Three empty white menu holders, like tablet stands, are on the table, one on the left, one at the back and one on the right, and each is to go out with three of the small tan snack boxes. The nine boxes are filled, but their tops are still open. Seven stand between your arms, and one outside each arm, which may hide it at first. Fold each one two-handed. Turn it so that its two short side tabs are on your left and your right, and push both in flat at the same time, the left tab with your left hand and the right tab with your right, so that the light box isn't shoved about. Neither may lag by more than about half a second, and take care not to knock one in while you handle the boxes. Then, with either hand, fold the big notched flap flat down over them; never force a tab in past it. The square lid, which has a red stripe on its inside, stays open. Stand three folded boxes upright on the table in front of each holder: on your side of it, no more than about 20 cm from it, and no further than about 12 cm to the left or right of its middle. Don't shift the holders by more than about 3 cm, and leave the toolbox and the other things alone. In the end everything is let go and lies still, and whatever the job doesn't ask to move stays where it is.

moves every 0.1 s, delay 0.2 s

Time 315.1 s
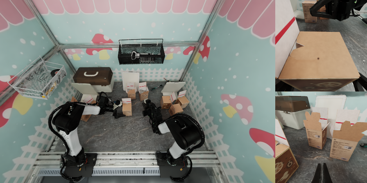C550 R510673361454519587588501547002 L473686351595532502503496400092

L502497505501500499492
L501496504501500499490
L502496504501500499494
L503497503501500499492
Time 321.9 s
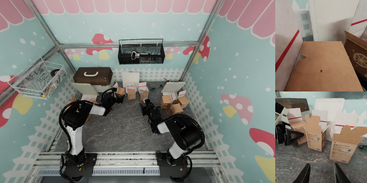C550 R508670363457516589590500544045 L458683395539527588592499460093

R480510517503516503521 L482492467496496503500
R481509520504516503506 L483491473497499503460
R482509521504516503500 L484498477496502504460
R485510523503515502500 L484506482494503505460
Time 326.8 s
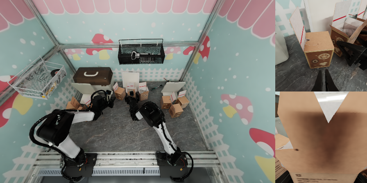C550 R485681396487504599599500513081 L450674377548535580586499449003

R500505502
R500505502499501500491
R499505502499500500493
R500504502499500500493
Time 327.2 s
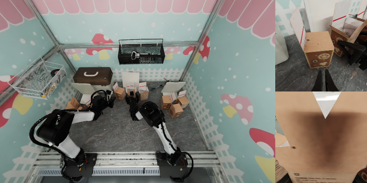C550 R485681396487504599599500513073 L450674377548535580586499449003

R500504501499500500493
R500505500
R499503501
R499501501499500499490
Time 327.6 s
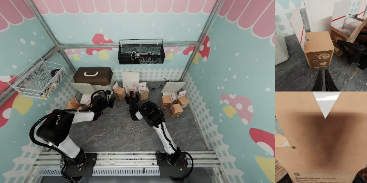C550 R485681397488504599599500512073 L450674377548535580586499449003

R499494500
R500487499
R501481499
R501475499
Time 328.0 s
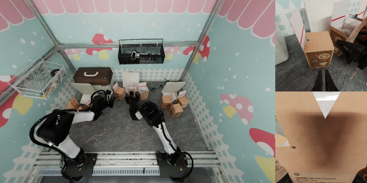C550 R485681397488504599599500512073 L450674377548535580586499449003

R501476499
R501477499
R501478499
R501478498503500502490
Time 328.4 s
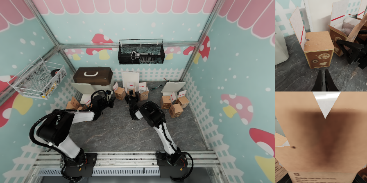C550 R485681397488507599599498512073 L450674377548535580586499449003

R501478498503500502490
R501478499503500502490
R501479499503500502490
R500480499504500503490
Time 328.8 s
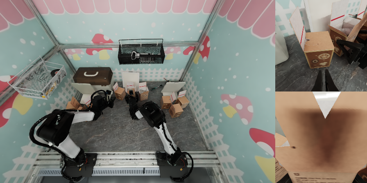C550 R485681397488508599599497512073 L450674377548535580586499449003

R500482499504500503490
R500488500504500503490
R500493500503500502490
R500495500502500502504
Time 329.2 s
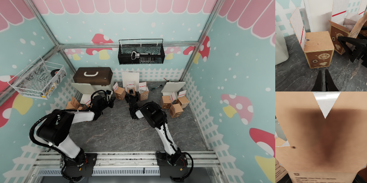C550 R485677397488507599599498512073 L450674377548535580586499449003

R500497500502500501490
R500498500501500501493
R500499500501500500493
R500501500500500500493
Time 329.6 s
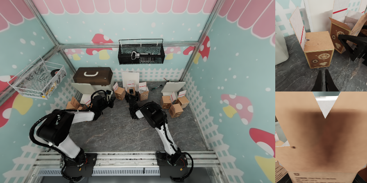C550 R485675397488505599599499512073 L450674377548535580586499449003

hold
R500503500
R500503500
R500502500
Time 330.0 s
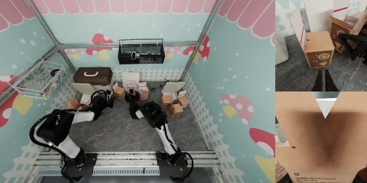C550 R485675397488504599599499512073 L450674377548535580586499449003

R500502500
R500502500
R500502500
R500502500
R500502500
R502500491500502500490
R503499481500505500490 L500500499
R503496471501506500490
R500486466503506502490
R500479464505505504490
R501479465505506504490
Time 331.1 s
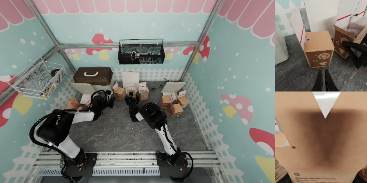C550 R486679390491508599599496510073 L450674377548535580586499449003

R503483465504506503490
R503487464503506503490
R503490463502506502490
R503490464502507502490
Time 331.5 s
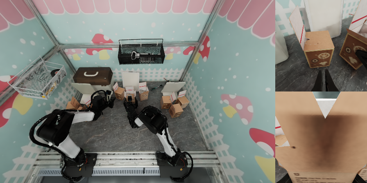C550 R484676378493506600600497507073 L450674377548535580586499449003

R503491464502507502490
R504491464502507502490
R504493464502507502490
R503494464502506502490
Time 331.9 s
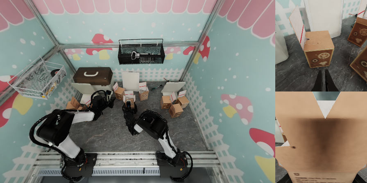C550 R483675365496505600600496504073 L449674377548536580586499449003

R501500468501505502490
R500505473500504501490
R501509483500503501490 L500502493498503501500
R502512491 L500506486496506501500
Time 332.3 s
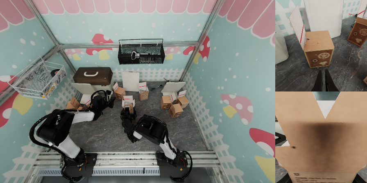C550 R482675354498504600600496502073 L449674377548536580586499449003

R503517496 L500503480496510501500
R502523499 L500497477497513501500
R501526499 L501491479498515501500
R500524499 L504490481499516501500
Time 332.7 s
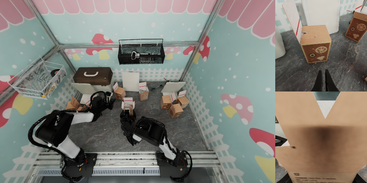C550 R481675350500502600600499501073 L449676373551539577584497446003

R499518500 L507489485499517501500
R499515500 L509487488500517501500
R498514500499500499521 L510487490500518501500
R498514500499500499521 L510485491501518501500
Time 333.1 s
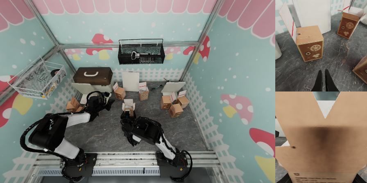C550 R482680350500503600600498500073 L449674369560539570577497436003

R501512498498501497515 L510488489500518501500
R505514496496502494500 L510491486499518502500
R506510486496503492500 L510494485499518502500
R507505477495503491500 L509494486499518501500
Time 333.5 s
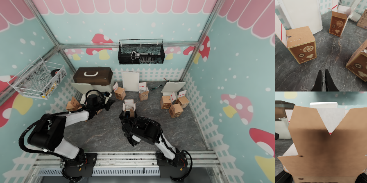C550 R482679350500502600600500500092 L450673367569541560567496426003

R501497468496500492500 L508496485498518501500
R497491465496497493500 L508497485497518501500
R496496468494490494500 L509499485497518501500
R498503471492483493500 L509501484496518501500
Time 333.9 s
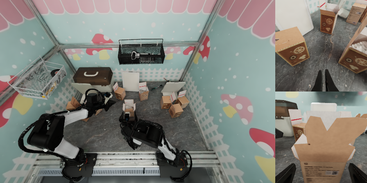C550 R482677343499503600600498501092 L452672364576542549556497417003

R508509482490478493460 L508503483495517501500
R512513490488475493460 L507503482495517501500
R514516497487473493460 L506502482495517500500
R513519499487471493460 L506502482495518500500
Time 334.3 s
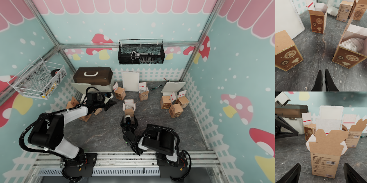C550 R483672334483507598599498517064 L454671361581544537543497410003

R510522499486469492461 L507502482495518500500
R508524497486467491480 L507501480495518500500
R503519498486465491500 L508500480495517500500
R500517498487464491500 L509499480495517499500
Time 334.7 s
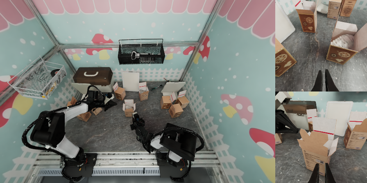C550 R492671336462515591592500538005 L455671358585546525530496405003

R497516499487462490500 L510499481495516499500
R496517498487461489500 L511500482495515499500
R495521496485460489500 L512500482495514499500
R495523493485460489500 L515500482495514498500
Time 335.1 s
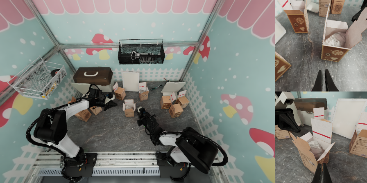C550 R497669341442521578580501560002 L456671356586548514518496402003

R496526489484461490500 L515500484496513498500
R497527487483463490500 L514500486496512498500
R499527487483465490500 L512500490497509498500
R501524486483466491500 L510500493498507499500
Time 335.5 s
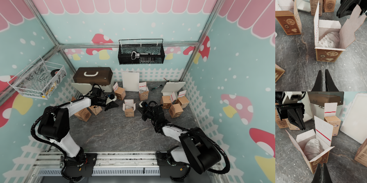C550 R499668346424531557560499580002 L459672353587550505508496400003

R502522486483467492500 L509501494498505499500
R503521484483468493500 L509501496499504499500
R501518485484470494500 L508502497499504499500
R499516486486471494500 L507503499500503500500
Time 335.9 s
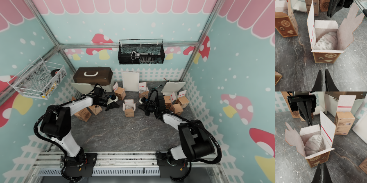C550 R500669350415541533536499593002 L461673353587550502503498400003

R496516487488477495500 L506503499
R495516485490483497500 L505501499
R495517484490488498500 L505501498498503499500
R494514486491491499500 L504501498498502499500
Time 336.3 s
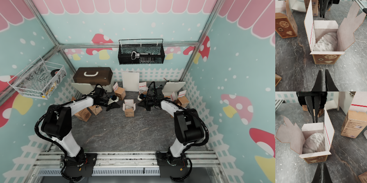C550 R499670354413548512513498599002 L462673353586550502502499400003

R494511492492492499500 L504501497498502499500
R493510493492493499500 L504500497498502499500
R492511494492494499500 L504500497498502499500
R493513493492494499500 L503499498
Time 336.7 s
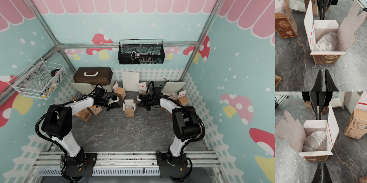C550 R499671355414550507506496600002 L462674353586551501502499400003

R495513491491495499500 L502499497
R498512491490497499500 L501498497
R499512489489498499500 L501499497
R499511489489498499500 L500499498
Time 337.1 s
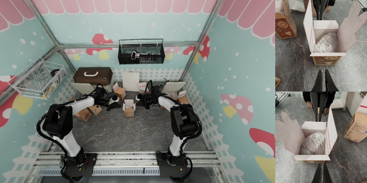C550 R497671356414551505502493600002 L463674353586551500501499400003

R499511489489498500500
R499511490489498500500
R499510489490499500500
R499506490492499500500
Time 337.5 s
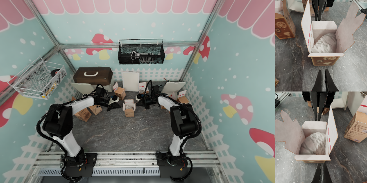C550 R497672356414551504502495600002 L463674352587550499500498400003

R499501492495499501500
R500500495496499501500
R500499498
hold
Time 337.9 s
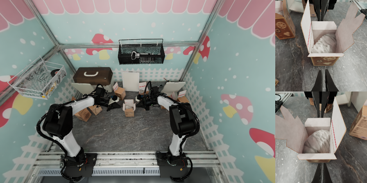C550 R497674354415552500501502600002 L463673352587550499500498400003

hold
hold
hold
R500501497 L506501498500499501500
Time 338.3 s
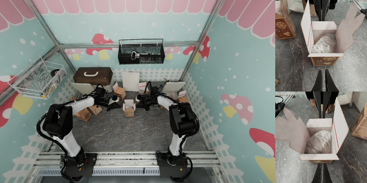C550 R496674353414551498500504600002 L463673352587550499500498400003

R500502493501501500500 L511503496500497502500
R496497495502502499500 L516496498501497501500
R493490498503502499500 L517489501503497501500
R489478503505502500500 L513481505504497501500
R490473505506502500500 L510476506504497501500
R493480504504502499500 L507480503503498500500
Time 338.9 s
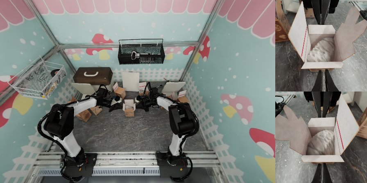C550 R495675351414551497500505600002 L469674350587550497499496400003

R496488500502501499500 L503488499501499500500
R499493498 L501493496
R500494499 L500494497
R495490503503502499500 L506490502503499500500
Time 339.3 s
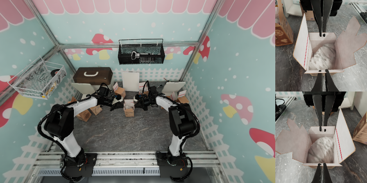C550 R492672352414551497499503600002 L471671351587550498499497400003

R489486507504503500500 L512487506504498500500
R484486507505503500500 L517487506504498500500
R482487508505502500500 L520489507505498499500
R486497504504502499500 L515501504503498500500
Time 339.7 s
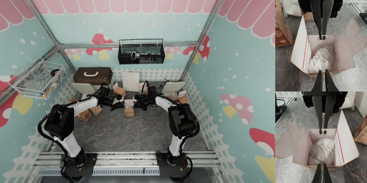C550 R491672351414550497499504600001 L473671351587550497499497400003

R492507502502502498500 L508512501501498501500
R498520498499503497500 L501524498498497503500
R503531494495503496500 L497534493495497504500
R504515495496503496500 L497516495496498504500
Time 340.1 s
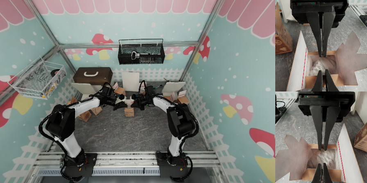C550 R486670351413549497497501600001 L477669351588548497497499400003

R503492499498502497500 L498493498498498503500
R511483500499502497500 L489487498498498503500
R518478501501501499500 L482481499499499502500
R526487493500501499500 L475482501
